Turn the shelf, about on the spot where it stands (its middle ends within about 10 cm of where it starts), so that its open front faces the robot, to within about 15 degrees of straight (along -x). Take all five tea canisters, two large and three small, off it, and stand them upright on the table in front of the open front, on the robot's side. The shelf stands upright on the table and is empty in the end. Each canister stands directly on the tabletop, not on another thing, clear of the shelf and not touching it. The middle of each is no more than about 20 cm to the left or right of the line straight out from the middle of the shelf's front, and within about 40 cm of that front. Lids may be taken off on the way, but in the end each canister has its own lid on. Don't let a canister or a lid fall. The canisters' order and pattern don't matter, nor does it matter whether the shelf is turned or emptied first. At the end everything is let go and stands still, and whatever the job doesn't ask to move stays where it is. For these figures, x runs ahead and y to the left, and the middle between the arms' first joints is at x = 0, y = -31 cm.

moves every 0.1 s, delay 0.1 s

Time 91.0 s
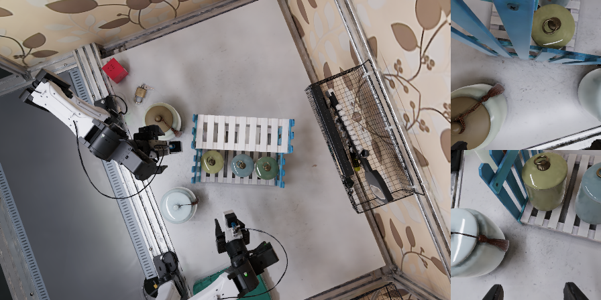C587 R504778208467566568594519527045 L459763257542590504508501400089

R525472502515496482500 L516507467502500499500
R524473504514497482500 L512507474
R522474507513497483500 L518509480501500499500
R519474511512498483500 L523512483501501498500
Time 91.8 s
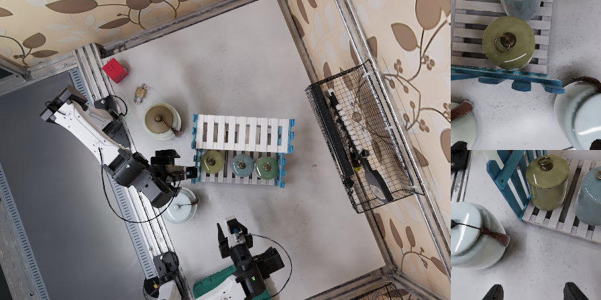C587 R506776206465563569593517532045 L470771241542591503504502400089

R515481509509500486500 L538521497501504500500
R512487506506500489500 L529519497501504501500
R509495504504500493500 L529519497500505501500
R507500503502500496500 L530518499500505501500
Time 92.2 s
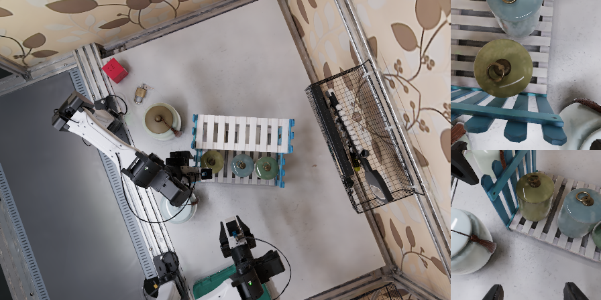C587 R509771208471561574594504533045 L480776241542591503503502400089

R504501501 L535522502500505501500
R502502500 L527519502501504502500
R500502499 L523514505501504501500
R500502499 L520508508500504500500
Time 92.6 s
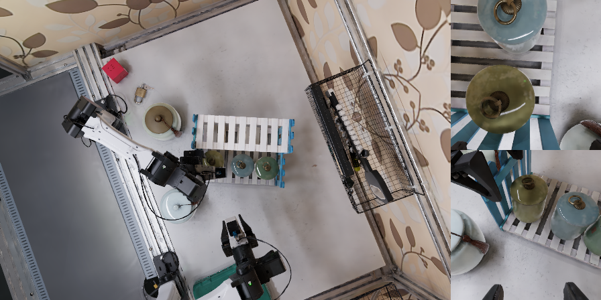C587 R510770209474560575594500533045 L489783242541591503501502400089

R499502499 L520507512500503500500
R499502499 L517509512500503501500
R499502499 L514509510501503501500
R499502499 L511508512502502502500
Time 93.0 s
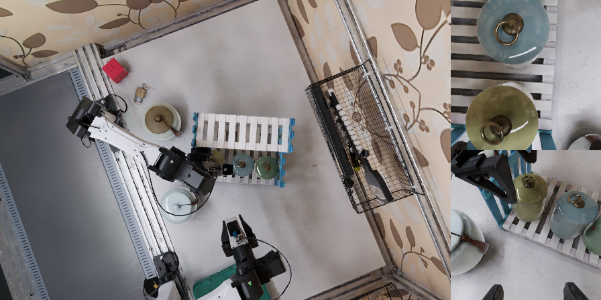C587 R511770209474560575594499533045 L495784244542591499499500400089

R499502500 L508507513503502502500
R499502500 L507507514503501502500
R499502500 L506507514503501502500
R499502500 L505507514503501502500
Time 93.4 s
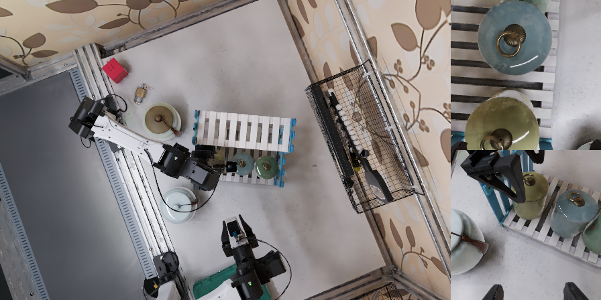C587 R511770209474560575594499533045 L497785246543590499499499400089

R499502500 L505508514503501502500
R499502500 L503508512503501502500
L501508507503501503500
L499508504502501503500
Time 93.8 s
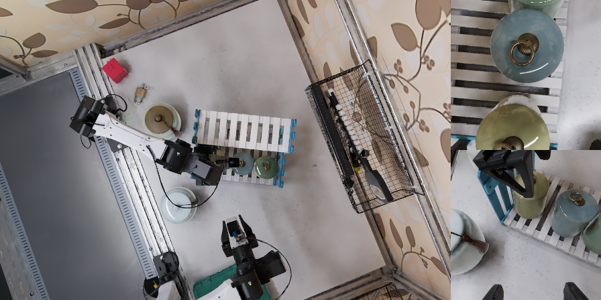C587 R510770209474560575594500533045 L499785249543590499499500400089

L499508503502501503500
L499507503502501502500
L499507503502501502500
L498506503
